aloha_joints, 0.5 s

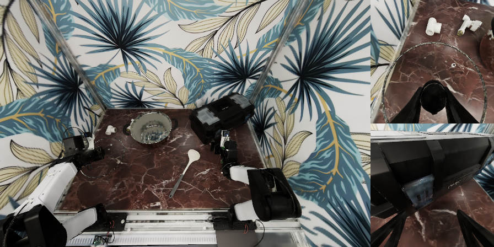R joints 5 87 23 42 8 -2, 391 -293 92, 92 -5 -40, -2 -100 7, 93. L joints 19 68 42 -26 5 3, 301 394 116, 58 13 -80, 25 -97 3, 39. Camera -39 -63 796, 62 -2 -78, -1 -100 1
[0.330, 1.186, 0.726, -0.462, 0.089, 0.047, 0.43, 0.083, 1.519, 0.403, 0.727, 0.137, -0.033, 1.00]

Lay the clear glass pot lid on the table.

[0.295, 1.374, 0.587, -0.129, 0.015, -0.008, 0.00, 0.083, 1.519, 0.403, 0.727, 0.137, -0.033, 1.00]
